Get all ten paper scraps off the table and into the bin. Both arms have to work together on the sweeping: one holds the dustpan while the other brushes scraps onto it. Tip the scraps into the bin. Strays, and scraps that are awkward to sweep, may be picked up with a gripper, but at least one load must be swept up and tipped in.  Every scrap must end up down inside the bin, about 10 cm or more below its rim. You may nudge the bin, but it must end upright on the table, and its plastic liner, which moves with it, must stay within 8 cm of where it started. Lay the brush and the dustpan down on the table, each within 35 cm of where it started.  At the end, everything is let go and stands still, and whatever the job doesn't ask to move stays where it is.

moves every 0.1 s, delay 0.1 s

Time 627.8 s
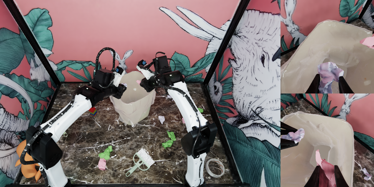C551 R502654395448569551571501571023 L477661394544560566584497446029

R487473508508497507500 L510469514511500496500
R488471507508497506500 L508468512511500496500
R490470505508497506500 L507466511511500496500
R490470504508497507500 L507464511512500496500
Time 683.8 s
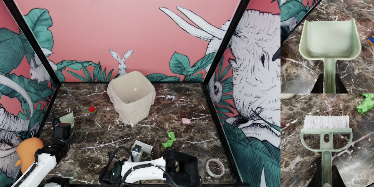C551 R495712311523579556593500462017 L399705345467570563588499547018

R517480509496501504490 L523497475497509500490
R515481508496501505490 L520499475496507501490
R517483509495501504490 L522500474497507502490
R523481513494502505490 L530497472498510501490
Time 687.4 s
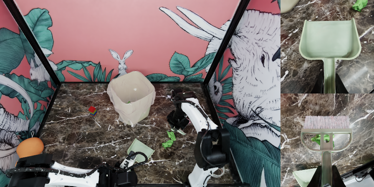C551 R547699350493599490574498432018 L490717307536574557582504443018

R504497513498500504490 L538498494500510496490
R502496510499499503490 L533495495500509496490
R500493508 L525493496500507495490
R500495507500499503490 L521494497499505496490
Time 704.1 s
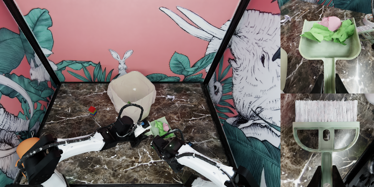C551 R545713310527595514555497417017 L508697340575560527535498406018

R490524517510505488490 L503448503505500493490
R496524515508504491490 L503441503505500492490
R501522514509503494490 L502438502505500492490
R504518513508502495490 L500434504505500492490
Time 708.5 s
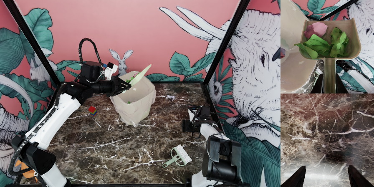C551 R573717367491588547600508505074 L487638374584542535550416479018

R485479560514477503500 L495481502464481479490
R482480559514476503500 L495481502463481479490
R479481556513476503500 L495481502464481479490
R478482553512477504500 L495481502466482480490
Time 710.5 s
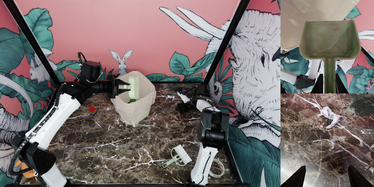C551 R567717400470584546587504548074 L487638374584542535500436577018

R489483513508495505500 L495482501505499497490
R490486511507495505500 L496484500504499497490
R492489508506496504500 L498488499503500498490
R495492507504498503500 L499489497503500498490
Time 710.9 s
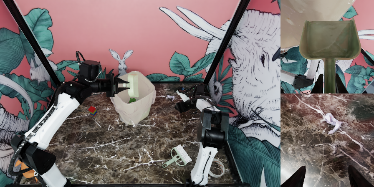C551 R565715402467581548586505551074 L486636375584540536498435576018

R498495504503499502500 L499491497
R499497503 L499493497
L499497498
hold
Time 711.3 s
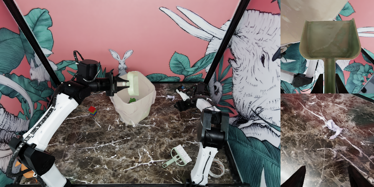C551 R564713404464579550585505553074 L486633374585537538497432574018

L500504500
L500505501
L500505501
R501501499 L500505500
L500505500
L500505501
L500504500
L500503500
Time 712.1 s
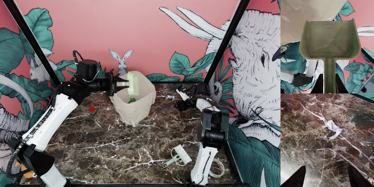C551 R564713404464578550585505553074 L486633374585537538497432573018

L500503500
hold
hold
hold
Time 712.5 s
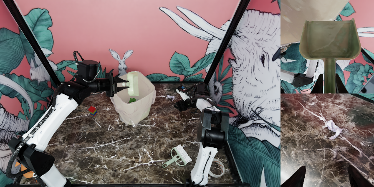C551 R564713404464578550585505553074 L486633374585537537497433574018

hold
R497501514500495499500
R494502526501490499500
R491502534502486499500
R489504520500487500500
R487504512498487501500
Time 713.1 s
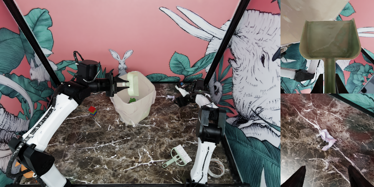C551 R564713413462578551581501559074 L486633374585537537497433574018

R487502508498488501500
R488501511499489501500
R488503507498490501500
R489504504498491502500
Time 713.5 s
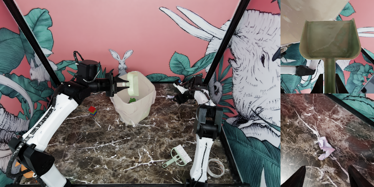C551 R563713419459578548575499566074 L486633374585537537497433574018

R490504502498492502500
R491504502498493502500
R491503503498493502500
R490502504498493502500
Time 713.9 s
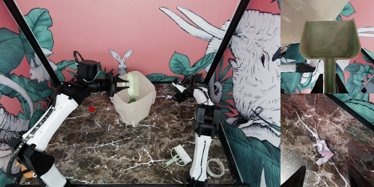C551 R562713423457578546571498570074 L486633374585537537497433574018

R490503501498494502500
R491503497497495503500
R492503494497496503500
R493502495497497503500
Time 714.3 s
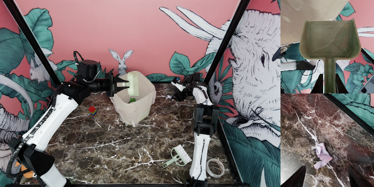C551 R561714424456578544569498572074 L486633374585537537497433574018

R494502495498497503500
R494502496498498502500
R495502497499498502500
R496502498
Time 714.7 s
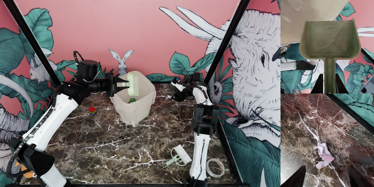C551 R560714423454578543568500573074 L486633374585537537497433574018

R497501499
hold
hold
hold
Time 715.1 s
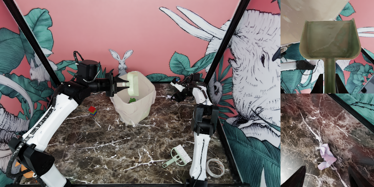C551 R559714423453577542567501574074 L486633374585537537497433574018

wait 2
R499506501500500500494 L500499501519508509504
R497512503500500500494 L500500500538516518500
R493522505500500500495 L500499500554523525500
R491530508 L500499500563527529500
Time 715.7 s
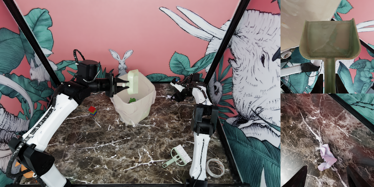C551 R558716423452577542567501574068 L486633374585538537513417555018

R491532508 L500499500567528531500
R492531507 L500499500569529531500
R496524505 L500499500570530532500
R499517505 L500500500571530532500
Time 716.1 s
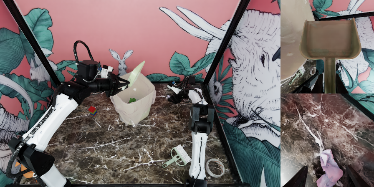C551 R554725425451577541565502576067 L485633374585538537544411490018

R501511504500503499494 L488503497552520527500
R502510502500503499494 L476506493532509520500
R503509501499503499489 L463510489516499515500
R503508500499502499489 L456511488508493513500
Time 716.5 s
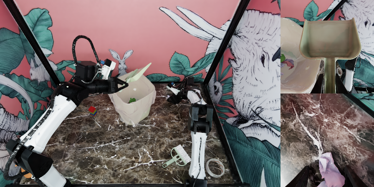C551 R554726426451577542566501575059 L482634373583539539555432451018

R503508499499502499489 L455513489504491512500
R503508499499502499489 L468513493502493510500
R503508499499502499489 L468519494499493510500
R503508498498502499489 L466523494498492511500
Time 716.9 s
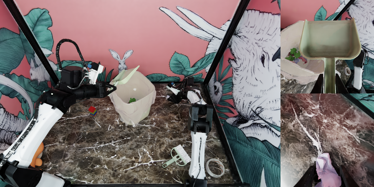C551 R554726427451576542566501575040 L469635368576543549565441452018

R504508498498502498489 L459527492497490511500
R504508497498502498489 L468520493498492509500
R504507497498501498489 L468519492499492509500
R504508496497501498494 L466521493498492510500
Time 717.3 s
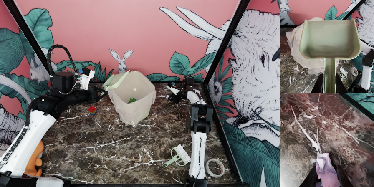C551 R554726427451575543566500575033 L459639366568548555572444459018

R504508495497501498494 L459527492497490511500
R504508495497501498494 L468522495497492510500
R504508495497501498504 L469523494497493510500
R504508495497501498500 L468526494497492510500
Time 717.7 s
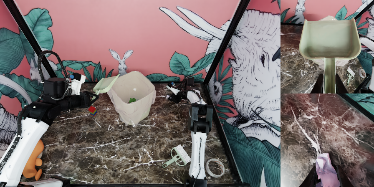C551 R554726427451575544566500575033 L448644363560553560579450466018

R504508495497501498500 L460532492496490511500
R504508495497501498500 L470525493497493509500
R504508495497501497500 L471524494497493510500
R504508495497501497500 L469527495497492510500
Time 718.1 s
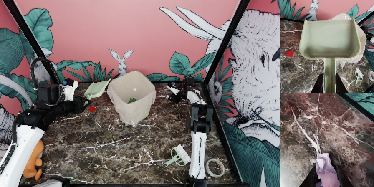C551 R554726427451575544567500575033 L438650360549558565586456475018

R504508495497501498500 L462534494496490511500
R504508495497501498500 L470527495497492509500
R504507495497501497500 L472526496497493510500
R504507495497501497500 L471528497498493510500
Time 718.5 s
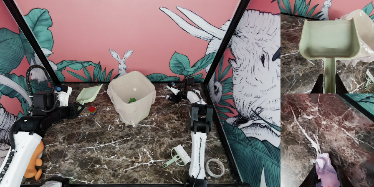C551 R554726427451575544567500575033 L429657358539562568591461483018

R504508495497501498500 L464534496497490511500
R504508495497501498500 L472526499498492509500
R504508495497501497500 L473524501499493510500
R504508495497501497500 L472525502500492511500
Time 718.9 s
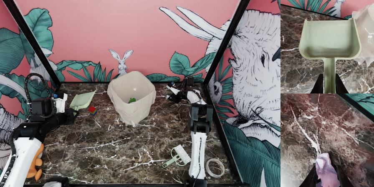C551 R554726427451575544567500575033 L420666355528567569594467493018

R504508495497501497500 L466533500499490512500
R504508495497501497500 L474525501499492510500
R506501493497501497500 L474525503499492510500
R508495491497501497500 L474527505500492511500
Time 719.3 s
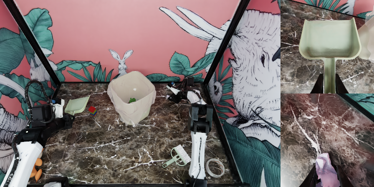C551 R554726427451575544567500575033 L413675354517570569597475502018

R510489490497501497500 L469535503499490512500
R509489489497501498500 L475527503499492510500
R508477487497501498500 L475525505500491510500
R509465485 L475527506501491511500
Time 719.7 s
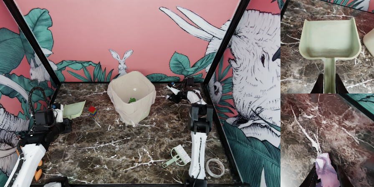C551 R554726427451576543567501574033 L406685353506572569598483510018

R510453485500501499500 L472536505499489512500
R510453490 L477527504499491510500
R505442495507502501500 L478527507500491510500
R499435497509502502500 L479530508500491510500
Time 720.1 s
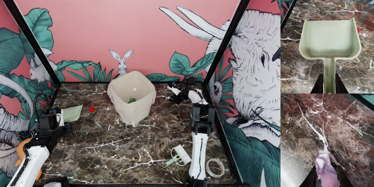C551 R555721422452578540568504573033 L400695353494573568598491518018

R494434497509502503500 L480536506499491509500
R490428500511503504500 L484535505499493507500
R488426499511503505500 L488528506501495505500
R487431498510502505500 L492521507502497504500
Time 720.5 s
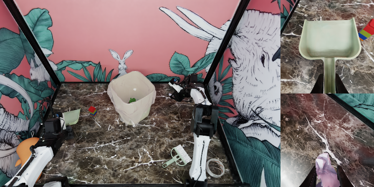C551 R554710420453576544571503571033 L397707353486574566597497524018

R483430499511502506500 L494522507501498503500
R482429498511502506500 L495524506501498503500
R483433497510501506500 L495524504500498503500
R482429497511501506500 L496523503
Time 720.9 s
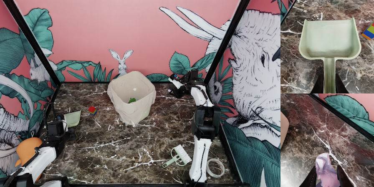C551 R551698419452573549573502568033 L396715354484573566597498525018

R481427495510501506500 L495520504
R482429494510500506500 L496517504
R480426493510500506500 L496515503
R479422493511500506500 L496512503
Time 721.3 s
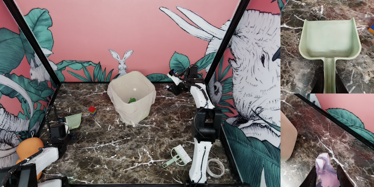C551 R547689418451570552574503567033 L396719354484573566597498526018

R484431494510500505500 L497508502
R485434494510499505500 L497508501
R483433492510499505500 L497507500
R479429489509500505500 L497508499
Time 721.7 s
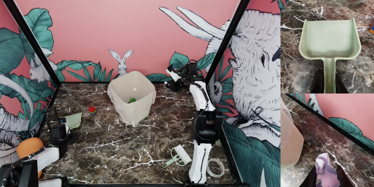C551 R543679417450567554575503566033 L396720355483571568597498526018

R476427488510499505500 L497509497497499501500
R473423486511499504500 L497509497497499501528
R473424484510500504500 L498509497497499501528
R476431484509500503500 L499509497497500501518
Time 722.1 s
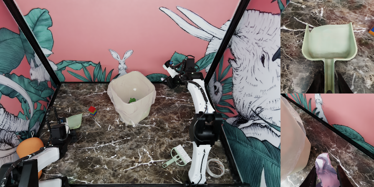C551 R535669416447564555574504567033 L396720356483571569597498526036

R474435482508500503500 L498509496496499501500
R472438481508500502500 L498506496497499501500
R474442481508500502500 L499503498
R470444479508500502500 L499502498
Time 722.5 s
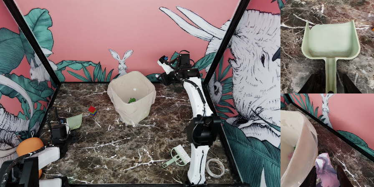C551 R526660413445563555573505568033 L395722355482572567596499526045

R467447478508500502500 L499502498
R470449479508500501500 L500501499
R468453479508500501500 L501493498
R468458480508500501500 L501485497
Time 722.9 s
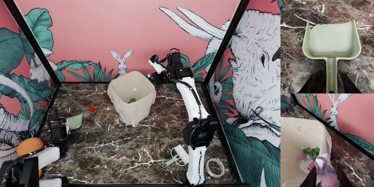C551 R514656408444564553572505570033 L395722355482572567596499527045

R471463482507500501500 L501480497
R470469482507500501500 L501465500
R472472483508500501500 L501459500
R474475486508500501500 L501458499
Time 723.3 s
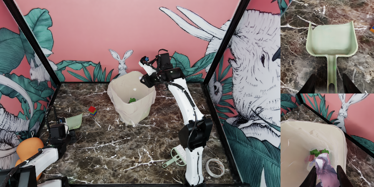C551 R502656403444566550570505571033 L395717353482572567596500527045

R483472491509501502500 L501471497
R488470495510501503500 L502480495497500499515
R491472497510502503500 L502483496497500499515
R490472496510501503500 L501478499499500500508
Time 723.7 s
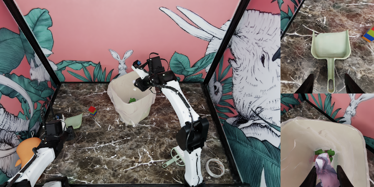C551 R495659400445568548569505572033 L395708353482572566596500527056

R489469495510500504500 L501475502
R490465496511500504500 L501477502
R493465497511500504500 L502480501
R494465498511500504500 L502480502
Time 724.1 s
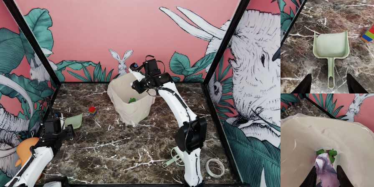C551 R491662399446569548569504572033 L395704353481573565596501527060

R493466497510500504500 L501480502
R493466497510500504500 L501479503
R495465497510500505500 L501481503
R497465498510500505500 L501483503
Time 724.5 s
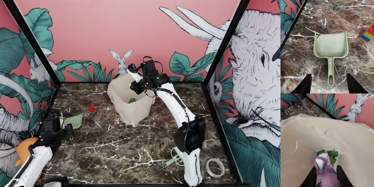C551 R488663398446569548569504573033 L395701352481574565596501527060

R500464499510501505500 L501485503
R500461500510500505500 L501486503
R500460499510500505500 L501486504503500499500
R500460499510500505500 L501485505504500499500
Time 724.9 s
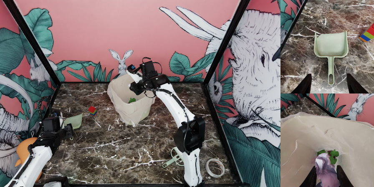C551 R488664398446569548569504572033 L395701352481574564596501527060

R500462499510500505500 L501487504504500499500
R500469500508500504500 L501493502
R499482501505500502500 L501498500
R499496502
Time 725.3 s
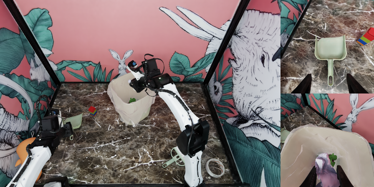C551 R489654397443563554569500572033 L395698353481572567596500527060

R499506502
R499508501
R499507501
R499507501
R500507501
R500507501
R500507501
R500507501
R500506501
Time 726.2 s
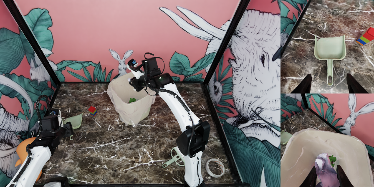C551 R488653397443561555569500572033 L395698353482572567596500527060

R500506501
R500504500
hold
hold
